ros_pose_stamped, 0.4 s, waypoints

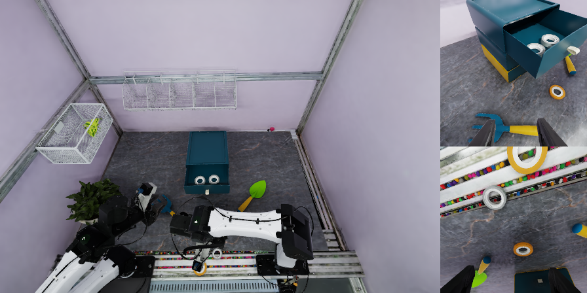R 87 -24 123, 16 -7 -98, 33 94 -1, 80. L 193 168 208, 69 -54 -48, -61 -79 1, 45. Camera -115 -65 899, 64 0 -77, -1 -100 -1
right_pose: {position: {x: 0.0866, y: -0.0238, z: 0.1234}, orientation: {x: 0.165, y: 0.982, z: -0.020, w: 0.087}}
right_gripper: {position: 0.0804}
left_pose: {position: {x: 0.1933, y: 0.1683, z: 0.2077}, orientation: {x: 0.816, y: -0.274, z: 0.481, w: 0.167}}
left_gripper: {position: 0.0449}

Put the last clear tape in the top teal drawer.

right_pose: {position: {x: 0.0390, y: -0.0429, z: 0.0509}, orientation: {x: 0.150, y: 0.985, z: -0.013, w: 0.087}}
right_gripper: {position: 0.0808}
left_pose: {position: {x: 0.1932, y: 0.1682, z: 0.2074}, orientation: {x: 0.816, y: -0.274, z: 0.481, w: 0.167}}
left_gripper: {position: 0.0458}
